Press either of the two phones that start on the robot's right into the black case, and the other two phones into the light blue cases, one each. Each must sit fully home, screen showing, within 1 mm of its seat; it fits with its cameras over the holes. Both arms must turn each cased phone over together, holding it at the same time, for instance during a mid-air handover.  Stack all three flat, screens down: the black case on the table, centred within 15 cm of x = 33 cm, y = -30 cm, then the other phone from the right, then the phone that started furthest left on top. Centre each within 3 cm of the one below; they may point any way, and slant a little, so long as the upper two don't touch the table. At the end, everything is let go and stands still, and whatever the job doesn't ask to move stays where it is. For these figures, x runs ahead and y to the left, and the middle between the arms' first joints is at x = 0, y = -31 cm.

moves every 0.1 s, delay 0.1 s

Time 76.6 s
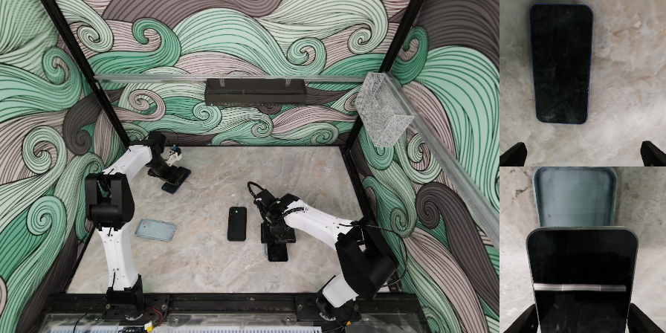C550 R528707339502600505600498500071 L419703406508598518592500460093

R497491512507501501490 L496487516506505496500
R497492509505500501490 L498486516506504496500
R498493506504500501490 L498486517506504496500
R499495503 L498487516506504496500
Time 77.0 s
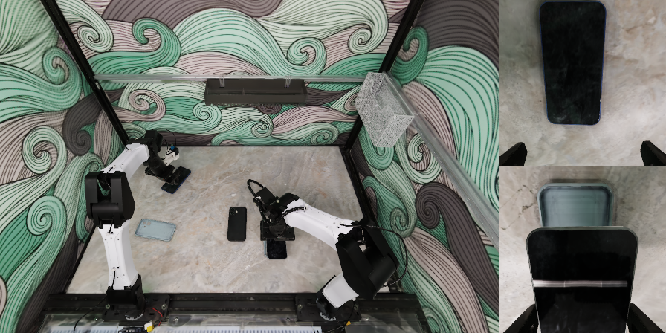C550 R528706342502599510600498499071 L416704408508598518591500458093

R500497501 L497487515506503496500
L499487514507503495500
L502485514507503495500
L504485513507502495500
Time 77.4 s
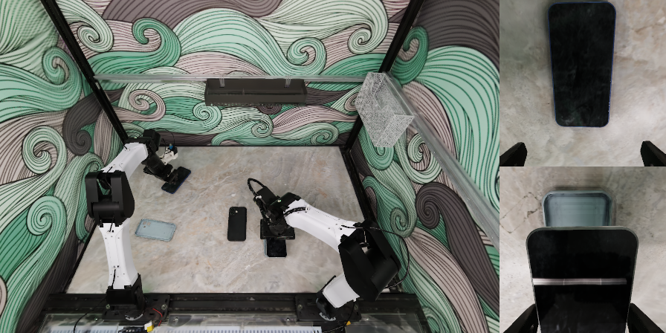C550 R528705343501599512600499499071 L414704409508598517590500457093

L505485513507502495500
L505485513507502495500
L505485513507502495500
L504487511506502496500
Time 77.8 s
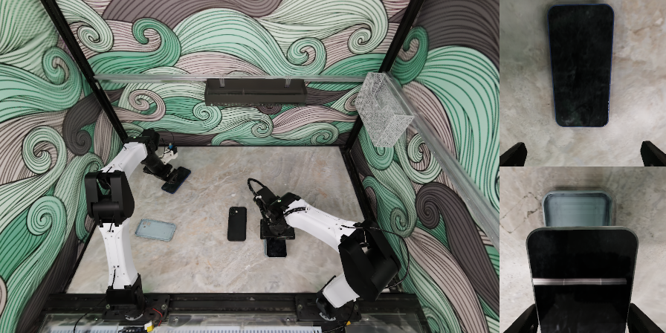C550 R528705343501599512600499499071 L415703410511598519590499456093

L502491508505501498500
L501494505503500499500
L501495504
L500495503
